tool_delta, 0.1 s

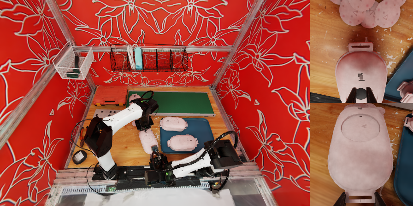R 15 799 235, -31 59 75, 92 -1 39, 37. L -48 741 380, 2 100 1, 93 -2 36, 16. Camera 856, 2 78 63, 100 -2 0

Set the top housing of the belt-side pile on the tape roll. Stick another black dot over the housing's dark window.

R500500500500500500487 L500503511503499498496
